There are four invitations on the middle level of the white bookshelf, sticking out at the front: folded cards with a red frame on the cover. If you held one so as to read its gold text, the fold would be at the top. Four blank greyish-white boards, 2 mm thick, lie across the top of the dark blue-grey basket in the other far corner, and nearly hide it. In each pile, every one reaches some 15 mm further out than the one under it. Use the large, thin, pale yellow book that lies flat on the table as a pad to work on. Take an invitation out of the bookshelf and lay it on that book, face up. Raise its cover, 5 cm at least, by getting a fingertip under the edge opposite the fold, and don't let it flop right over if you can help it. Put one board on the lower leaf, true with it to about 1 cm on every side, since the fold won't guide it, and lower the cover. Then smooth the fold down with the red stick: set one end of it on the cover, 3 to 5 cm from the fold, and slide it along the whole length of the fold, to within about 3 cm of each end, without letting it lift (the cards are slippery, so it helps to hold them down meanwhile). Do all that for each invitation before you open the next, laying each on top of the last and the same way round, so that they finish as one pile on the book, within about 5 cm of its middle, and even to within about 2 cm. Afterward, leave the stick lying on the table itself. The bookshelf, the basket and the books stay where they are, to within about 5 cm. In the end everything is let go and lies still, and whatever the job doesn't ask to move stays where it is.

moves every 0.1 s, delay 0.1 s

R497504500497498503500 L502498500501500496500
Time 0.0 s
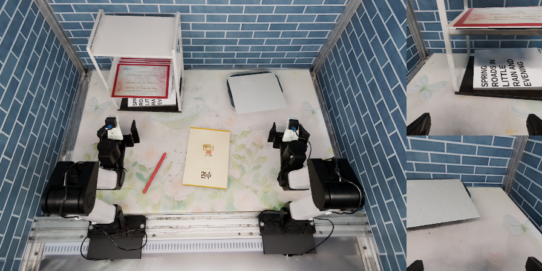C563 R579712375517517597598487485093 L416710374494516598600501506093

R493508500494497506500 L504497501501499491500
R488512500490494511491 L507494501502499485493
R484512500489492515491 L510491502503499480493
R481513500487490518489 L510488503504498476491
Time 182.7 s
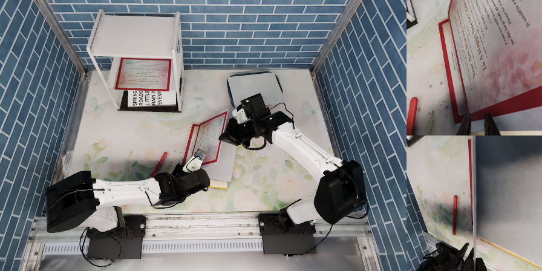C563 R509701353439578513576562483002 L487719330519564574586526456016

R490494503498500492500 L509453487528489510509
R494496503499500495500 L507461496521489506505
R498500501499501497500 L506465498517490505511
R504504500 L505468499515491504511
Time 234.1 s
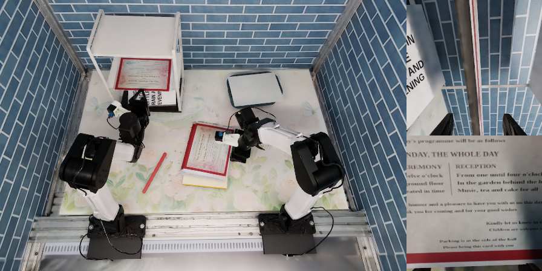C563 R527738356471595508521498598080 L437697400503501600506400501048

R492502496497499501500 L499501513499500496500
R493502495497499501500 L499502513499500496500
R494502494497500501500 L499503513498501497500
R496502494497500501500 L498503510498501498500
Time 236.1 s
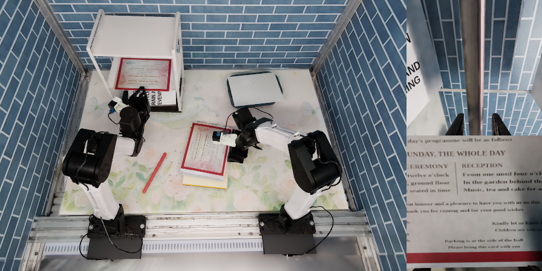C563 R525738355469595505520501598080 L436698405504503600501400503017

R527482493498511506492 L500498500501500500494
R517482494497515510492 L500498492
R509484494496518513500 L500496485
R506488493494521514494 L498492472498500501500
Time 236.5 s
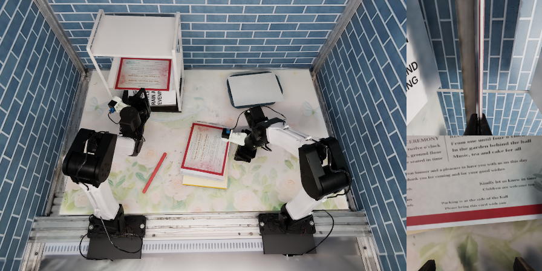C563 R532734354464593506530505595070 L436697405504502600500400502002

R505488495493522515500 L497488462
R503487499494521515495 L496485456
R502486501495520515500 L497483455499500502499
R501488501496517513500 L499486461
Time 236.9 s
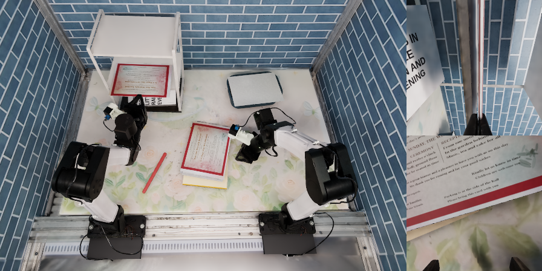C563 R533732351452588506549521585063 L434694392504504600501400504002

R501488501497515512500 L498488460499499503499
R502489501497515511500 L498491458499499504499
R503489501496515511500 L497494453498499504499
R502490502498511509500 L497495465499499503499
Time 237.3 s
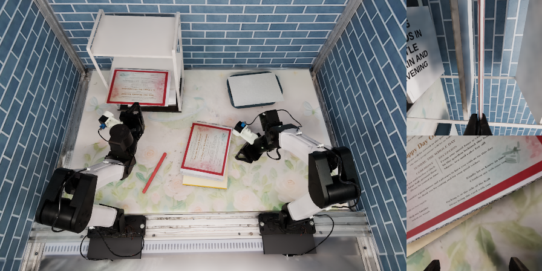C563 R534730351445583508558532575063 L434689379505504600502400504002

R502490502498511509493 L497499466498500504499
R502491501497511509493 L498505463496501505499
R504490501496513510500 L499506454496502506499
R503491502498510508500 L499504464497502505499
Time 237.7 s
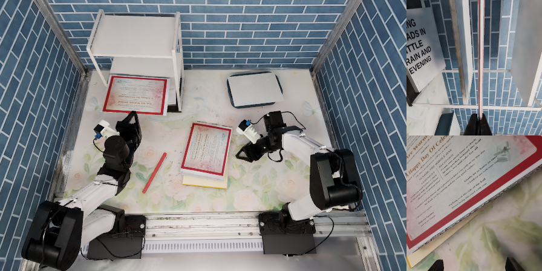C563 R534729350440580508562540567056 L434687369506504600504400504002

R503491502497511510500 L503511466494506505499
R503491501496512511500 L507520465491511507499
R504492501496512511500 L510524465490513507499
R504491501494514512495 L516522468490518507499
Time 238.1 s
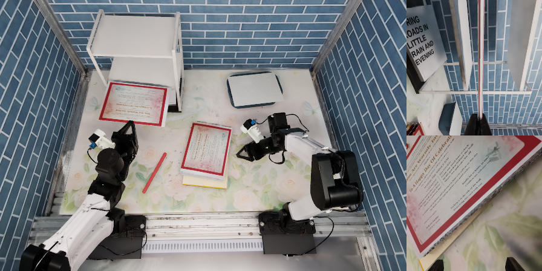C563 R534728350434575509565550557056 L434685358511504599506400503002

R503490501492515514495 L521525473488522507499
R504491501490517516500 L526531478486526507499
R504491500489517517500 L527525479488529506499
R503492500488516518500 L530519482491531505499
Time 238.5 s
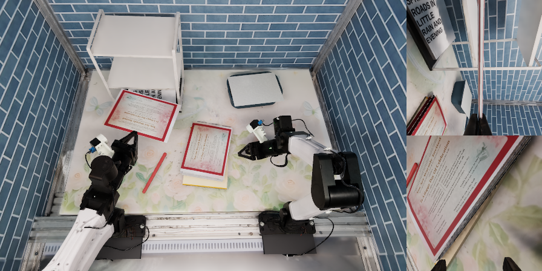C563 R535727349426566512565566537052 L439691350531516594513402512002

R503492501488516518500 L533511484493532504499
R503493501487515519494 L536505486496533503499
R503495499485514519494 L535502488498533502499
R503496499484513518495 L534501490500533501499
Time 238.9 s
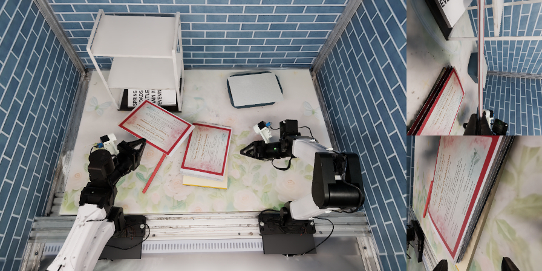C563 R536726349418555515557581516046 L446698348555528579520404521002

R503496498484512518500 L533498492502533500499
R502496499487511516500 L533495495505533499499
R502496498488509514500 L532492497508533498499
R502496499493506510500 L532492499509532497499
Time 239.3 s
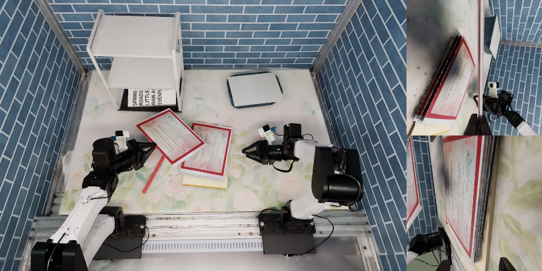C563 R537726348412545516546589498044 L454704347572534560525406524002

R502497501497504506500 L531493500509532496499
R502498501500502503500 L533493501510532495499
R503499500 L534495503509532494499
R503500499 L537500502509532493499
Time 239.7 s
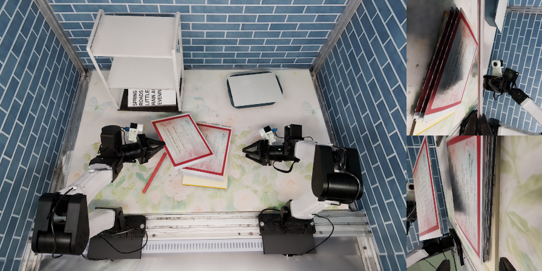C563 R536725348410541516540591491044 L462708350587534537528406520002

R503501499 L538503502508532492499
R502501499 L539506502507531492499
L539507503506530491499
L529502497505523493499
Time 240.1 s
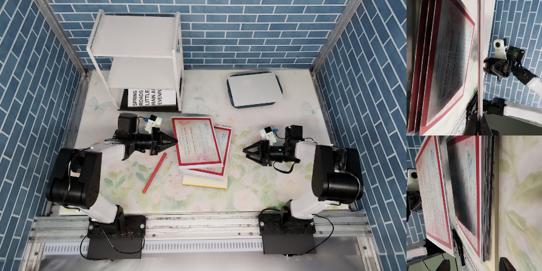C563 R537725348410540517539592491044 L474714356595528509528404508002

L525503494503519493499
L522502492502517493499
L522504495501516493499
L518503494500514494499
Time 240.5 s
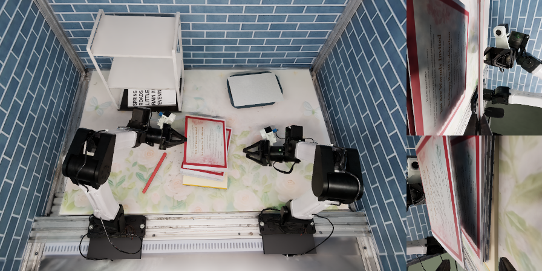C563 R537725348410540517539592491044 L482717358597525495525403501002

L514500492499511495499
L513498492499510495499
L512498491498509495499
L511499491498508495499
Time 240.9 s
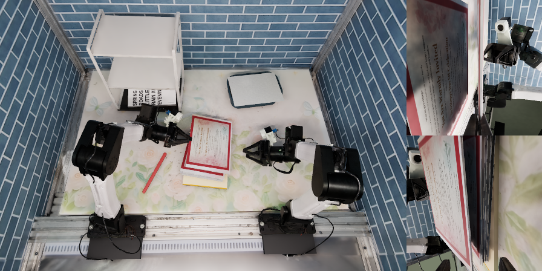C563 R537725348410540517539592492044 L485719360596524489524403498002

L510499491498508495499
L510498492498508495499
L510497493498508495499
L508496491498506495499
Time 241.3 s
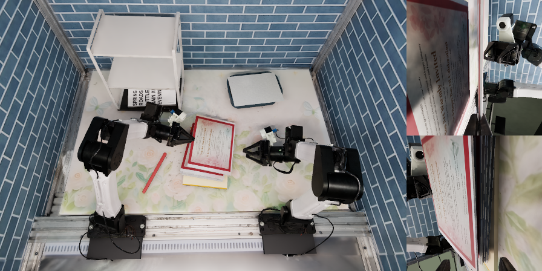C563 R537725348410540517539592492044 L487721361596524485523403496002

L505495490497505496499
L504494489497504496499
L503494490497504496499
L503494490497504496499
L503494490497504496499
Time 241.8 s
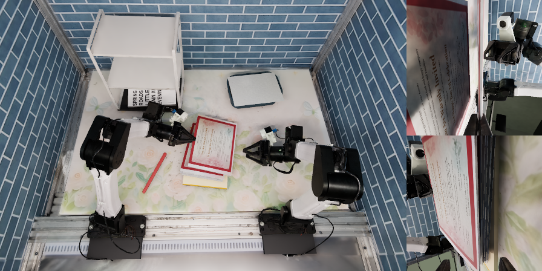C563 R537725348410540517539592492044 L488721360596523483523403496002

L503495491497504496499
L502496494498502497499
L500498497
hold
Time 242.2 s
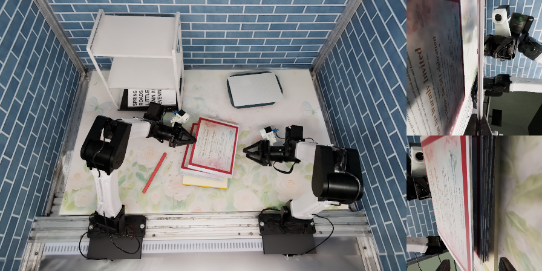C563 R537725348410540518539592492044 L489719358596520480519402497002

hold
hold
hold
hold
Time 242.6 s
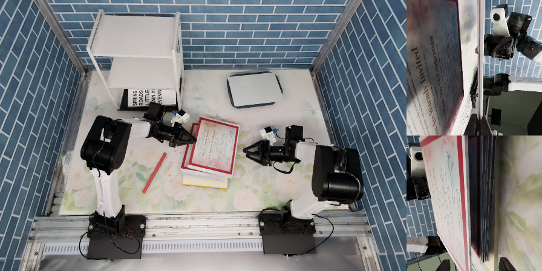C563 R537725348410540518539592492044 L489719358596519480519402497002

hold
hold
hold
hold
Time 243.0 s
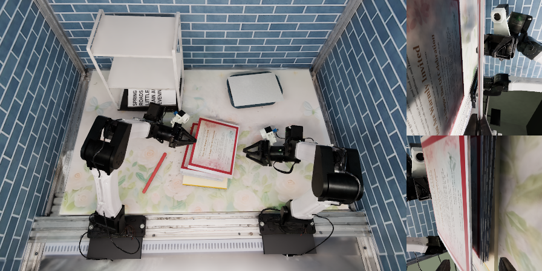C563 R537725348410540518539592492044 L489719358596519480519402498002

R493505502500500501506
R486509503500500502506
R477511506500501502506
R469510509500501503500
R467509514 L504505502501502503499
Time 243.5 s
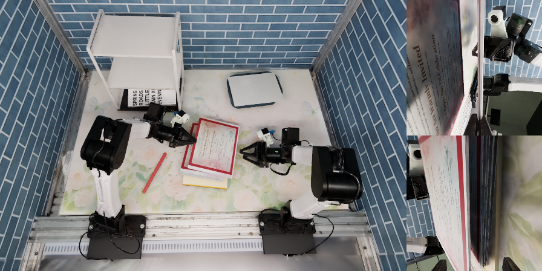C563 R533727347409538517538592493051 L489719358596519480519402498002

R469507518500503501500 L508511504501504505499
R480504519501504500500 L507510505501503504514
R490502517501505500500 L505510502501502504514
R498503513500505499500 L501508498500501504511
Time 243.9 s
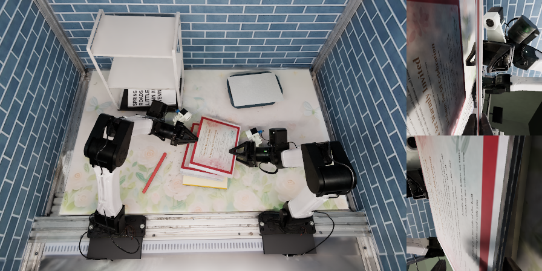C563 R524728349408536515535593493052 L491720360595520478520402496009

R499504508500503499500 L501507499500501503500
R499506505 L502507501500500503500
R499506505 L502506502
R499505503 L502507501503499506500
